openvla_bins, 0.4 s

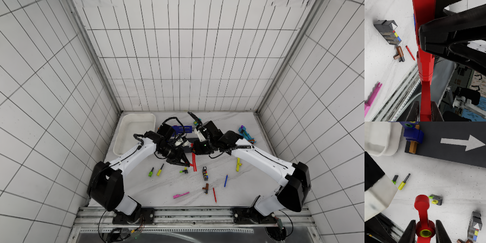R 65 149 769, -50 34 80, 86 7 50, 21. L 23 210 732, 77 59 24, 51 -34 -79, 9. Camera 893, 0 -65 -76

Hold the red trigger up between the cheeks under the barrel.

128 128 128 128 128 128 101 128 128 128 126 128 128 0
